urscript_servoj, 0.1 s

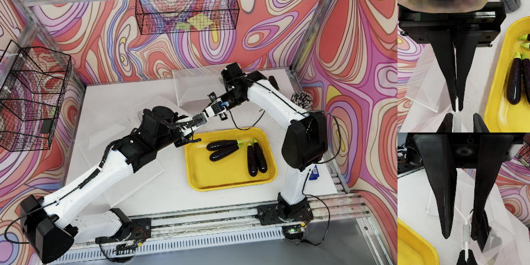R joints 22 108 96 -61 -69 -106, 310 -13 245, -24 91 -33, 75 39 53, 2. L joints -47 72 61 -17 0 37, 282 12 258, 61 -63 -48, -78 -35 -53, 17. Camera -114 14 865, 50 -3 -86, -10 -99 -3
servoj([0.3780, 1.8883, 1.6837, -1.0654, -1.2094, -1.8482]) # right
rq_move(250) # right
servoj([-0.8160, 1.2630, 1.0688, -0.3024, -0.0068, 0.6487]) # left
rq_move(206) # left

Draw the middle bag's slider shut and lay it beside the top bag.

rq_move(255) # right
servoj([-0.8113, 1.2637, 1.0520, -0.2690, -0.0166, 0.6451]) # left
rq_move(203) # left
